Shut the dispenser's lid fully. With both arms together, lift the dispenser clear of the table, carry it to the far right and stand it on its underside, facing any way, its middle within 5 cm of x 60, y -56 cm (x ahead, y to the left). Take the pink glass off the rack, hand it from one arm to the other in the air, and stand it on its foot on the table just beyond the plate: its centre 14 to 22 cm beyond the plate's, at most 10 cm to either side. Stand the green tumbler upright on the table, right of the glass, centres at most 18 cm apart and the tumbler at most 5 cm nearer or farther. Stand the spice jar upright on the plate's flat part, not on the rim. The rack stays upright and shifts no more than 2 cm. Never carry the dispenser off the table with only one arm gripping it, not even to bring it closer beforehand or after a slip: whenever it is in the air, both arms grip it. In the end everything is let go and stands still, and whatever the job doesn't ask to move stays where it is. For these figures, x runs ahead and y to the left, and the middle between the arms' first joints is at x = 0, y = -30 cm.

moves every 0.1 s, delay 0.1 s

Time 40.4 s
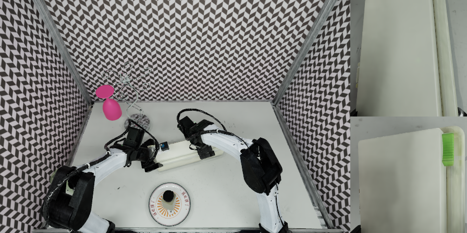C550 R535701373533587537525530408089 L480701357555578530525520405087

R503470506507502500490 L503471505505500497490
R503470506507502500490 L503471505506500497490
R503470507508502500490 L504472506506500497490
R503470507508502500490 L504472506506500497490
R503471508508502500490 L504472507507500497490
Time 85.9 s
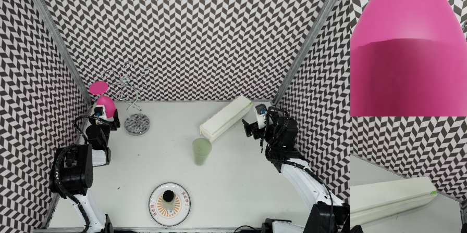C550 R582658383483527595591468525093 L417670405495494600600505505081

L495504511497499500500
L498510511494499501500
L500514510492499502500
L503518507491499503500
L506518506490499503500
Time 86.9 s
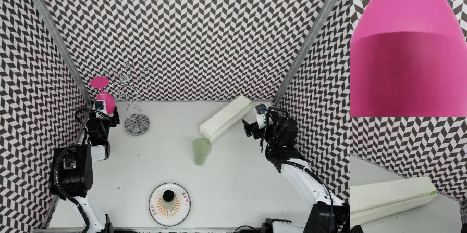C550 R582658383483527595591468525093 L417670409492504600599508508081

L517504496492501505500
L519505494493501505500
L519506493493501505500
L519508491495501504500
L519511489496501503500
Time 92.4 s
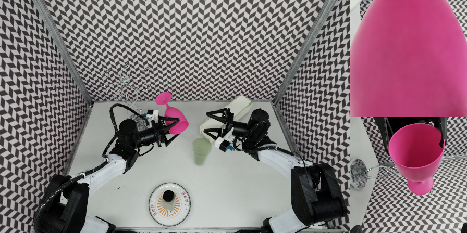C550 R527650368403500525502400508093 L502647362593499536499400499081

R480503500504494499500 L509515496495505502500
R484503501503496499500 L508515496496504502500
R486502501503497499500 L507512497497503502500
R487502502503497499500 L504507497
R486503502502497499500 L502503498
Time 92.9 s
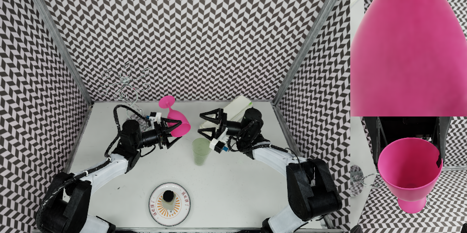C550 R521649366402500520501400503093 L504651361594501533500400503081

R487504503502497499500
R489504503
R492504503
R494503503
R495503504
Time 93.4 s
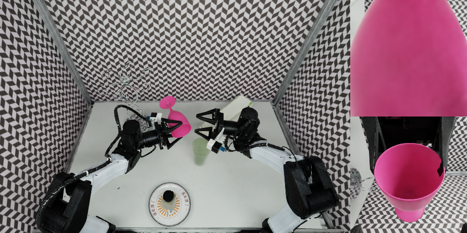C550 R519650366402500517500400501093 L505651361594501533500400503081

R495504504
R496503504
R496504504
R497504503
R498503502
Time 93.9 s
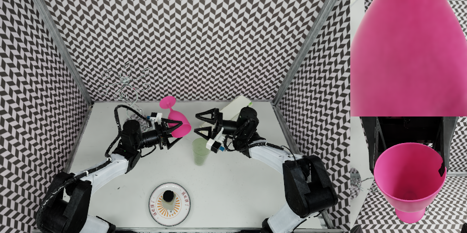C550 R518650367401500517500400500093 L505651361595501533501400503081

R499502501
hold
hold
hold
R493500503
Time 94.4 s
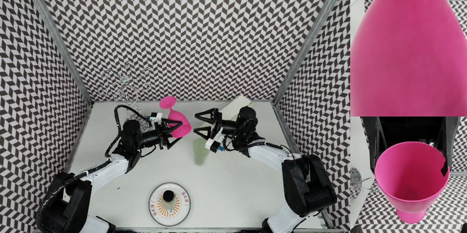C550 R517650367402500517500400501093 L505651361595501533501400503081

R485499505499499500500
R478499507
R477499508499498499500
R478501508
R479501507
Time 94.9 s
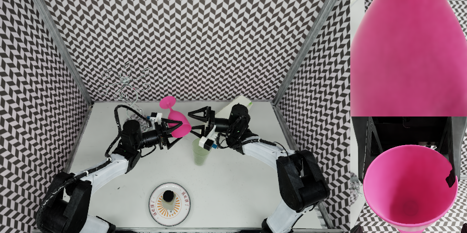C550 R509650370401501514499400501093 L505651361595501533501400503081

R486502504
R488502503
R489501504
R488501505
R490501503
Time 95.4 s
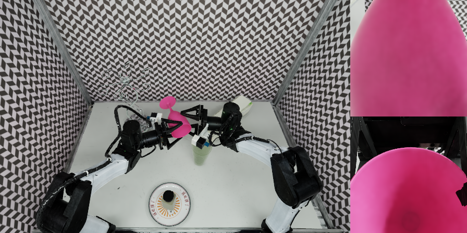C550 R503650371401501514499400502093 L505651361595502533501400503081

R493501502
R494500502
R493499503
R491500503
R492500502
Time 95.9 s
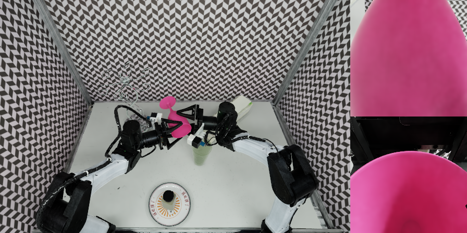C550 R500650371401502514499400502093 L505651361595502533501400503081

R495501502
R499501501
R500500501500501501495
R501500501500501501495
R500500501500500501492
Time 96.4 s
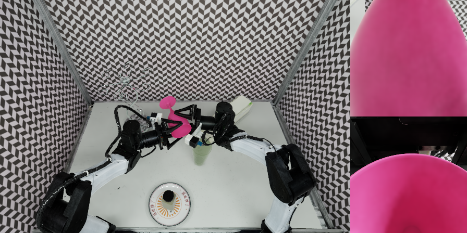C550 R498650372401502515499400502089 L505651361595502533501400503081

R500500500500500500492
R500501500500500500492
R501500499500500500492
R501500499500500500492
R501499499500500500492
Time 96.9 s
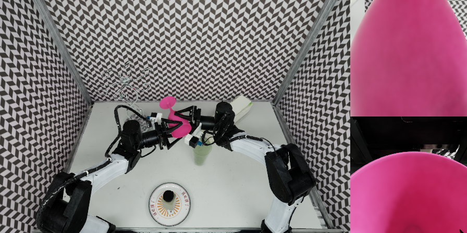C550 R498651372401502515499400502078 L505651361594501533501400503081

R501499499500500500495
R501499499500500500495
R500499499500500500506
hold
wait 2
L500500501500500500515
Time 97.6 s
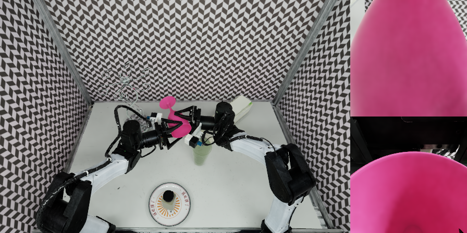C550 R498651372401502515499400502078 L505651361594501533501400503081

L500500501500500500515
L492500498500500500510
L484500495
L476500491
L471495489
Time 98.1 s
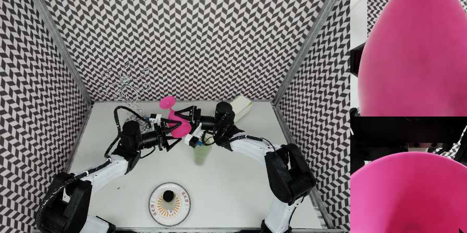C550 R498651372401502515498400503078 L502653360594503533501400504095

R501498500 L469493487
R501498500 L470494485
R501499499497501501500 L467495482500503500500
R500500499494502501500 L464496481500503500500
R499502498490504501500 L461496479500504500500
